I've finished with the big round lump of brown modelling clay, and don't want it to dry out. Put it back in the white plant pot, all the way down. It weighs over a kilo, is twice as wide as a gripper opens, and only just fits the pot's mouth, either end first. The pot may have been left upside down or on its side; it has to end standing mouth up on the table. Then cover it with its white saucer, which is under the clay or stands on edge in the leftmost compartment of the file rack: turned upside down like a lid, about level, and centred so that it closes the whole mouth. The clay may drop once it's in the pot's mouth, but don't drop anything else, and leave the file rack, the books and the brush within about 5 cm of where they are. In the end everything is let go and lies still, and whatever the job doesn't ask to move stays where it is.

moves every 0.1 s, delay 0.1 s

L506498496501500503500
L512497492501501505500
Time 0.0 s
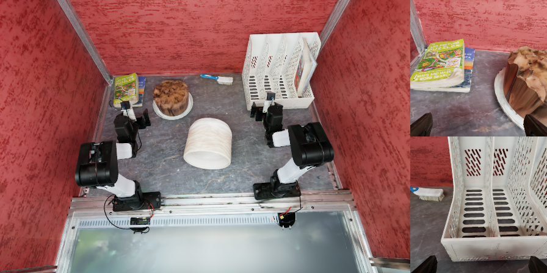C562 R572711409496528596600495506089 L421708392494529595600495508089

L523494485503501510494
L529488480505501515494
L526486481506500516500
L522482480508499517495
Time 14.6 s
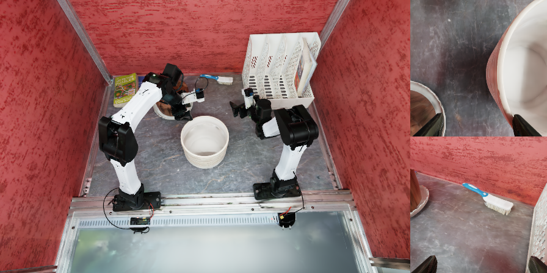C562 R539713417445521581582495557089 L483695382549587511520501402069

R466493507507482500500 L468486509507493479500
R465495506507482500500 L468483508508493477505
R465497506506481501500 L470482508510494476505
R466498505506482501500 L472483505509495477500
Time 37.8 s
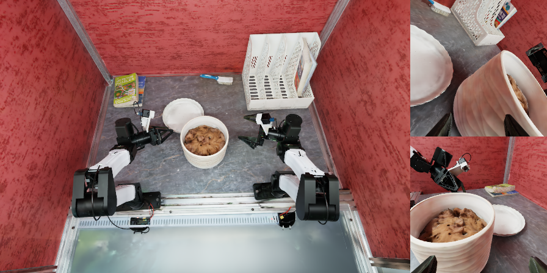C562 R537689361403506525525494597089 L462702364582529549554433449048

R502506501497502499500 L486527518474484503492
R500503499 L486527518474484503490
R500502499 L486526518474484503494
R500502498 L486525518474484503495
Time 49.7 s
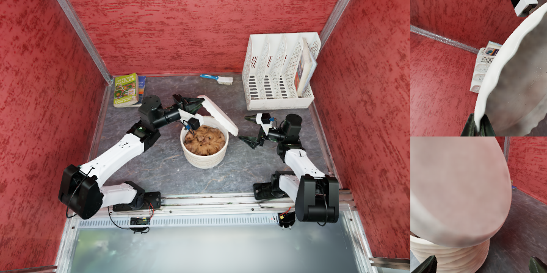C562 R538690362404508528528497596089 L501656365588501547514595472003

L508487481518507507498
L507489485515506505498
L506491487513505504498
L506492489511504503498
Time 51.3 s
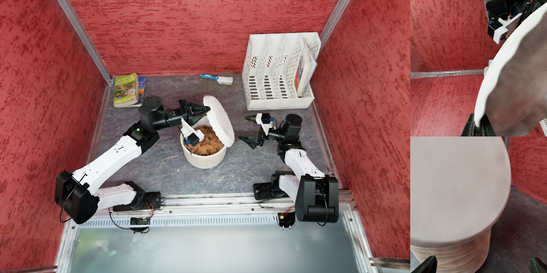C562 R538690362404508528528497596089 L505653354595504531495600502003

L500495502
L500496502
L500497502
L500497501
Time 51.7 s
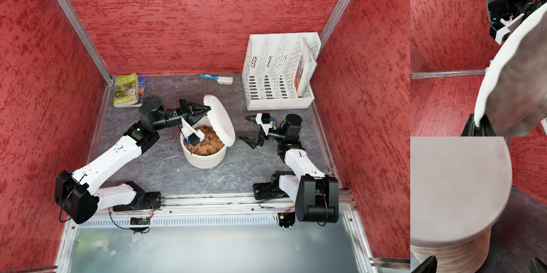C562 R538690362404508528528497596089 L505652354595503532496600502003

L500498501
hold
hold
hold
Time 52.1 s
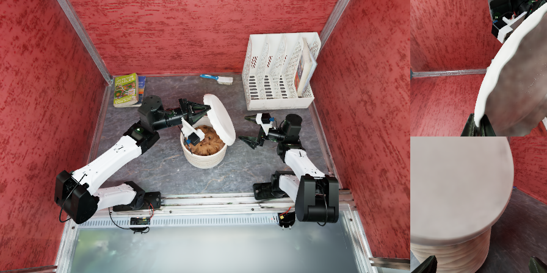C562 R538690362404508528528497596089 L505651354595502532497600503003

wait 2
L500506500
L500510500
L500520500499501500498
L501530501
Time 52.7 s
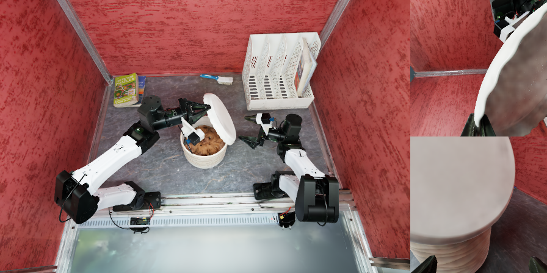C562 R538690362404508528528497596089 L505650354595501532498600504003

L501534501496501502498
L501531501496501502498
L501527502497501501498
L501527501497501501498
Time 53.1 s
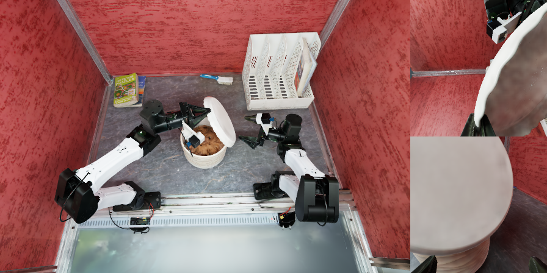C562 R538690362404508528528497596089 L505656354595500532498600503003

L501525501497501502498
L501523500497501502498
L501522500498501502498
L501525500497501502498
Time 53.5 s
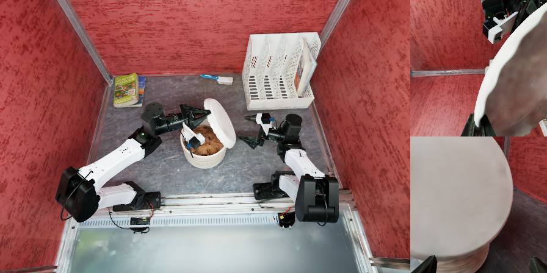C562 R538690362404508528528497596089 L505658354595500532499600504003

L501526500497501503498
L501525500497501503498
L500521500497501503498
L500519500497501503498
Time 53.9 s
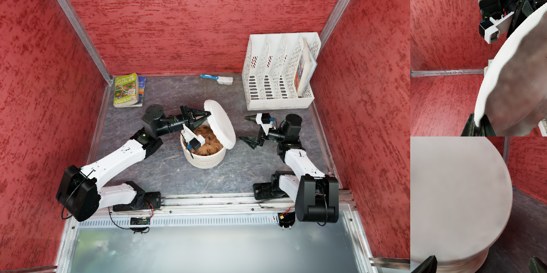C562 R538690362404508528528497596089 L505661355595499532499600504003

L500518500497501503498
L500519500497501503498
L501519500497501503498
L500519500497501503498
L500517500497501503498
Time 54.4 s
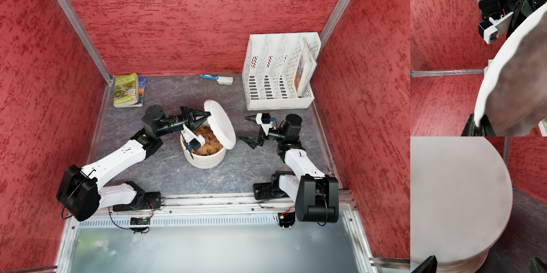C562 R538690362404508528528497596089 L505662355595500532499600503003

L500510499
L500503500
hold
R499502499 L494502499500500500508
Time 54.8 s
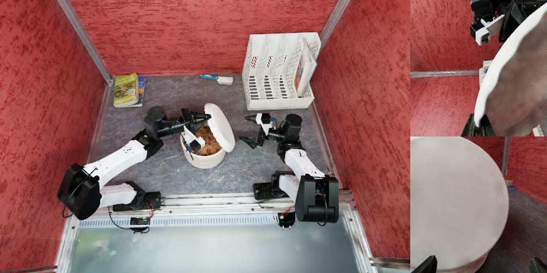C562 R538690362404508528528497596089 L505665354595502531497600501003

R499503498500499500500 L489502499
R499507497500498500500 L480504496
R499510496500497500500 L473502494
R497512494500496501500 L468505493
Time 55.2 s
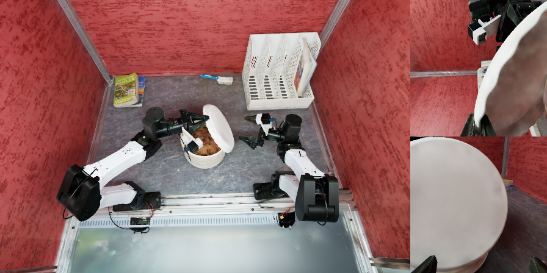C562 R538692362404508527527498596089 L503667354595503531497600500005

R496511493501495501500 L468508493501499500508
R496510493502494501500 L470515494
R495507494502494501500 L472522494
R493508492502493501500 L474526495498500502508
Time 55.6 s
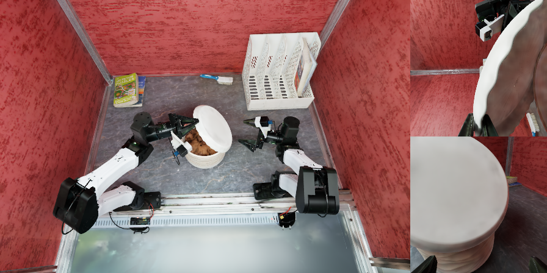C562 R537697361403508524524500597089 L492669351595500530499600503008

R491508491503492501500 L476529495497500502500
R490508491503491501500 L478531496497500502500
R490507492503490501500 L479533496497499502508
R489506492503490501500 L480535497497499502500
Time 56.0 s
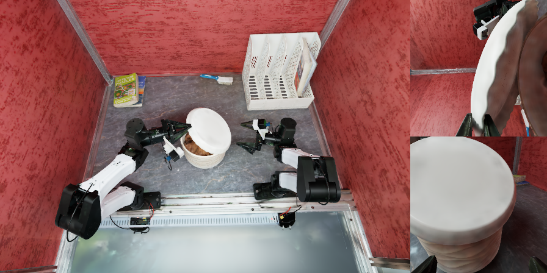C562 R535700359402508518518501598089 L486675349596499530500600504010

R488506492503490501500 L482535498496499502500
R491503493504492501500 L488527499496499502508
R492502494504492501500 L491527500495499502500
R492501494503493501500 L492526501495498503500
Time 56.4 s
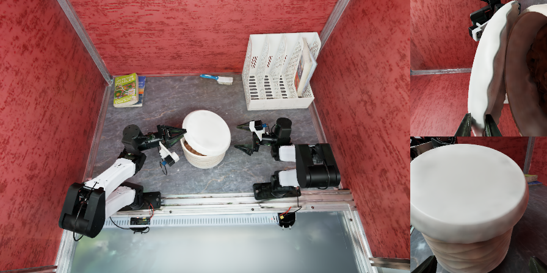C562 R532702357401507510510501600089 L482682347596498529500600506012

R491502494502493501500 L492527502495498503500
R493501496502494501500 L493525502494498503500
R494500497502495501500 L494525502494498502500
R495500497501495501500 L494524502493497502500
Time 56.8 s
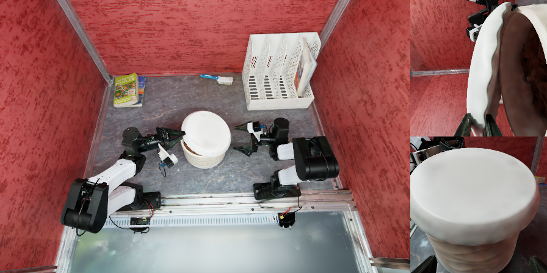C562 R530704356400506505505499600089 L480685347596498528500600508013

R494500497501495501500 L494525502493497503500
R494500497500495500500 L494525502492497503500
R495499498500495500500 L494525503491497503500
R496498499501496500500 L495523503491497503500
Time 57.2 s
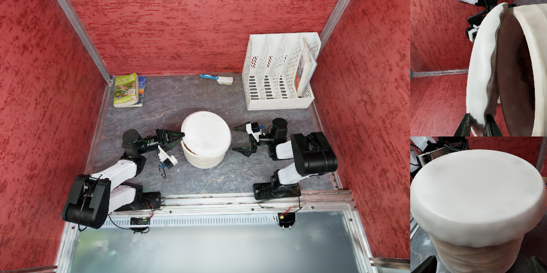C562 R529705355400506502502500600089 L480687347596497528500600509013

R497498500 L495521503491497503508
R498498499 L496519503491497503500
R498498500 L496519503491497503500
R498498500 L496517504492497503500
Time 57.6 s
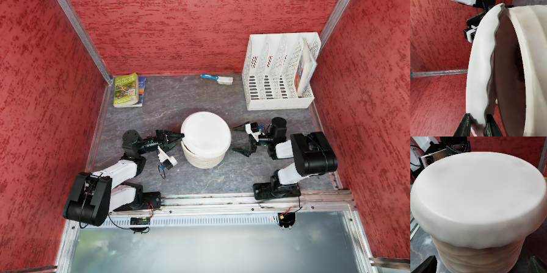C562 R529705355400506501500499600089 L480688347596498528500600509013

R498498500 L496517504492497503500
L497516503492497502500
L498513503493497502500
L498510503494498502500
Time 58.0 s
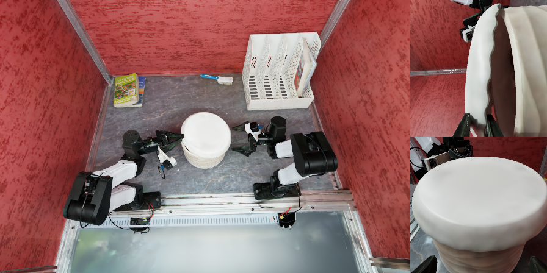C562 R528704355400506499499499600089 L479691347596499529499600506014

L499506503496498501500
L500503502497498501500
hold
hold
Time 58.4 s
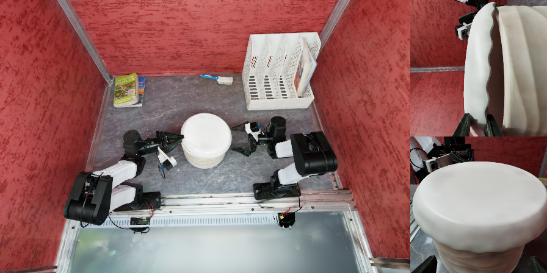C562 R528704355400506499499499600089 L478693347595502530498600501014

hold
L501498501
L501498500
L501497500
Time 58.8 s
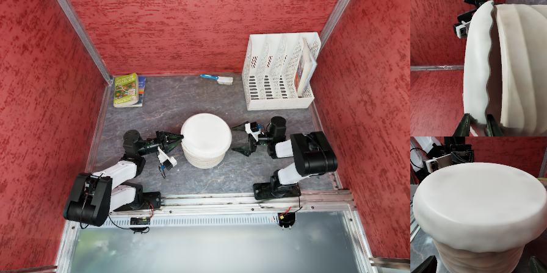C562 R528704355400506499499499600089 L478693347595503531497600500014

L501497500
L501497501
L500497501
L500497501
R498500500 L500497501
R496499500 L500497500
R493499501500500500500 L500497500
R490498503500500500500 L500497501
R490497504 L500498500
R490495505 L499498500
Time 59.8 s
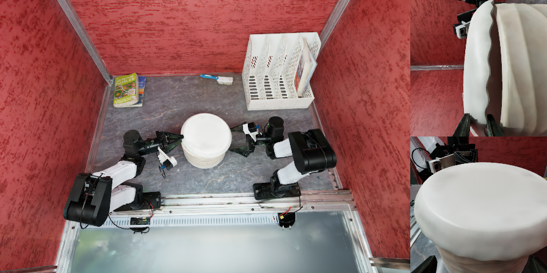C562 R526705354400506495495500600089 L478693347595503531497600500014

R494493506 L498498499
R496492505 L496499498
R497489504503501501500 L495499497
R497487504504501501500 L493500497
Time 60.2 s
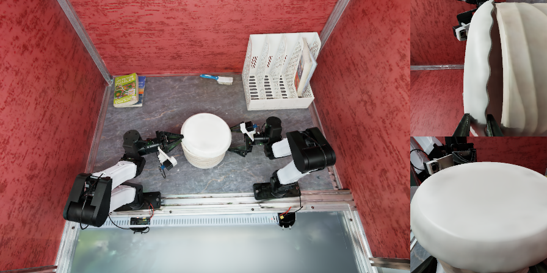C562 R524704354400506496496503600089 L478693347595503532497600500014

R497487503504501501500 L493501496
R497487503504501501500 L492502496
R498490503504501501500 L493503496500501500514
R499491503504501500500 L493504496
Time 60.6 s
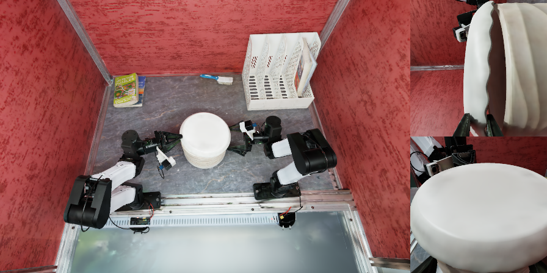C562 R523703354400506496496502600089 L477692347595502532498600501017

R500492503504501500500 L492504495500502500505
R500494502503501500500 L492503492500503500500
R500496502 L487503490501503500504
R501497501 L484503488501504500505
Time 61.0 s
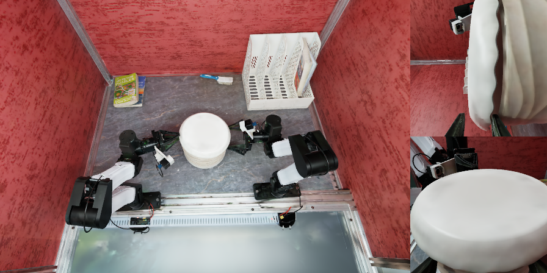C562 R523701355400506495496501600089 L474693349593502536497600500026

R505497501 L481500494501501500510
R509498501 L480498501501499500508
R514499503502502500500 L479495509501495501513
R516499504501503500500 L480492514501493501509
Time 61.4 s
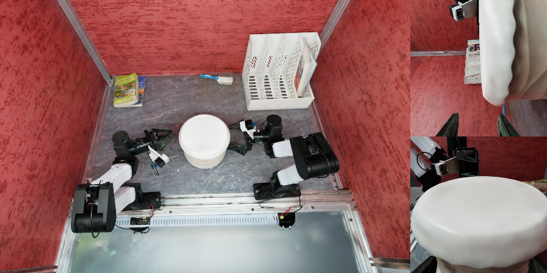C562 R524701355400506496496500600089 L466692351590502543498600499039

R513500502 L486490511502495501500
R512501505499503500500 L488490510502495501506
R511502507499505500500 L488492509502495501506
R512502510499506500500 L488492510502495501500
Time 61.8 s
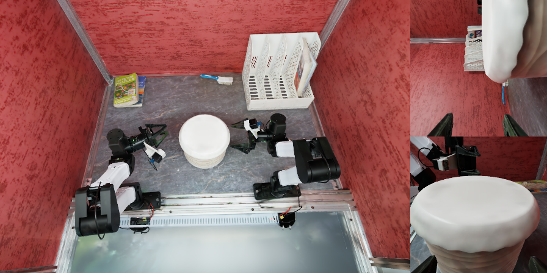C562 R527700357400506501501498600089 L461690356586503552497600498049

R510501509499506500500 L490492508503496501500
R509501509499506499500 L492493506502497501500
R506501506499504499500 L495494503
R506501507499505499500 L496493502503500501500
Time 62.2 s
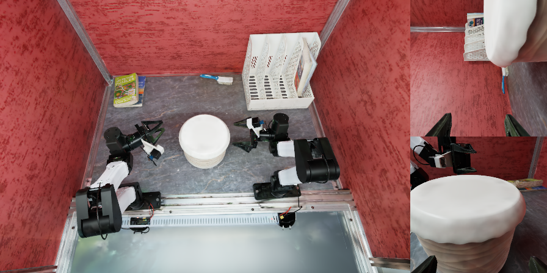C562 R530700359400507506506498600089 L457689359581504558497600497051

R507501507499505500500 L496493502503500501500
R508502509499506500500 L495493502503500501500
R508502509499506500500 L495492503504500501500
R507503507498505500500 L496492502504500501500
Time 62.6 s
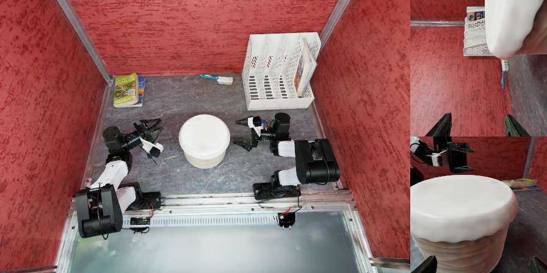C562 R531700361401507509509497600089 L456688361579504561497600497051

R505503505498504500500 L498494500504501501500
R504503504497503500500 L500494498503502501500
R503503503497503500500 L501495497503503501500
R503503503497502500500 L501494497503504501500
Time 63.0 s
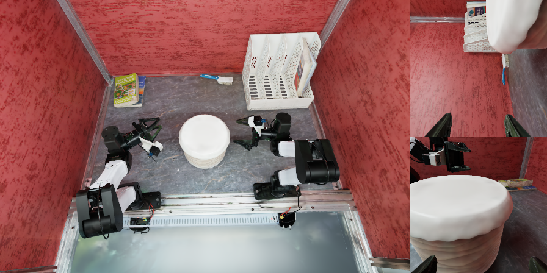C562 R532700362401507511511496599089 L455688362577504563497600497051

R503503502497502500500 L501494497504504501500
R502503502498502500500 L501495497503503501500
R501503501 L503498496502503500500
R501503500 L503498497502503500500
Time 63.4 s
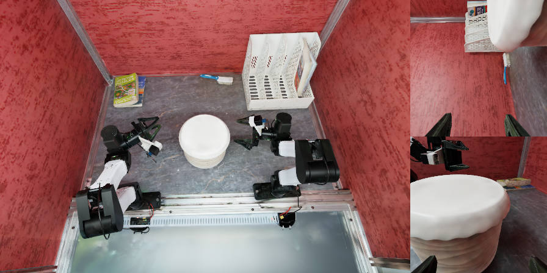C562 R532700363401507513513497599089 L454687362578504563496600498051

R501502499 L502498498
L501499499
R500501498
R500501498
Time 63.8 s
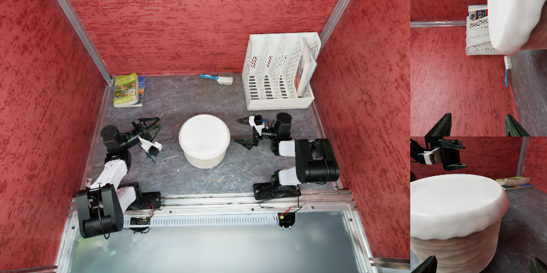C562 R533700363401508514513498599089 L455687361579503561496600500051

hold
hold
hold
hold
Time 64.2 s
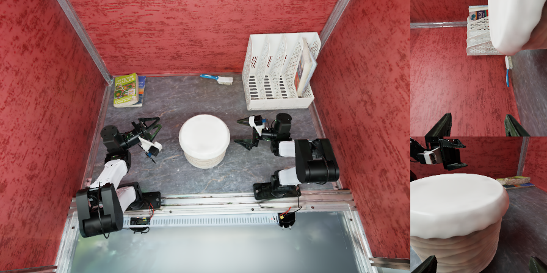C562 R533701363401508514513499599089 L455686361579503561496600501051

hold
hold
hold
hold
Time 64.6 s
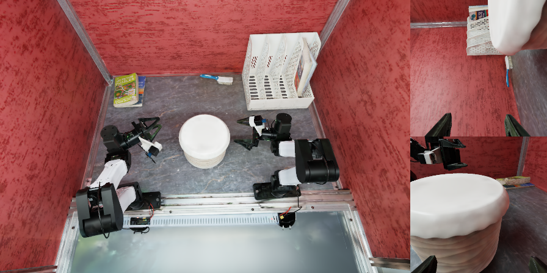C562 R533701363401508514513498599089 L455686361579503561496600501051

hold
hold
hold
hold
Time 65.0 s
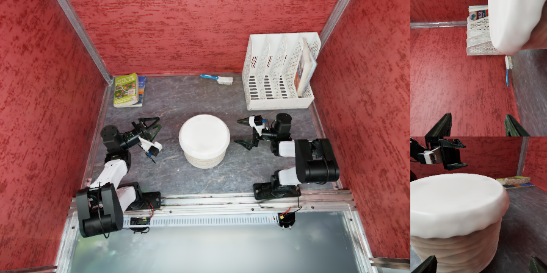C562 R533701363401508514513498599089 L455686361579503561496600501051

hold
hold
hold
hold
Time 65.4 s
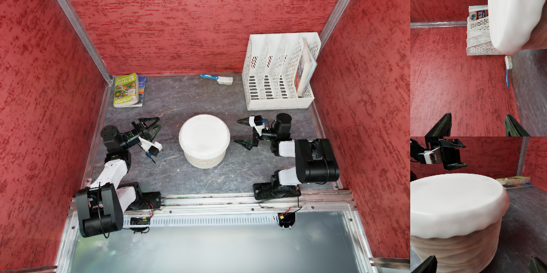C562 R533701363401508514514498599089 L455686361579503561496600501051

done
